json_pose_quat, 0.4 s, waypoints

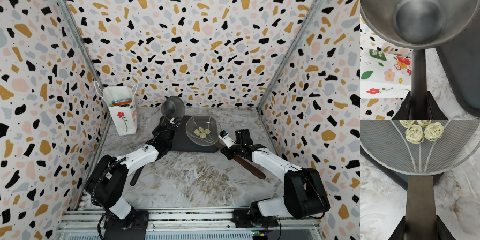R 333 -205 93, 49 30 -82, 57 -82 5, 37. L 417 161 191, 88 23 -41, -19 -62 -76, 18. Camera -122 70 901, 64 -2 -77, -2 -100 2
{"right": {"position": [0.333, -0.205, 0.093], "rotation": [0.069, -0.908, -0.292, -0.294], "gripper": 0.037}, "left": {"position": [0.417, 0.161, 0.191], "rotation": [0.314, -0.784, 0.300, -0.444], "gripper": 0.018}}

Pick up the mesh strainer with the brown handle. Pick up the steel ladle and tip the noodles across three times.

{"right": {"position": [0.335, -0.189, 0.088], "rotation": [0.063, -0.901, -0.218, -0.370], "gripper": 0.000}, "left": {"position": [0.389, 0.151, 0.142], "rotation": [0.213, -0.885, 0.188, -0.368], "gripper": 0.000}}
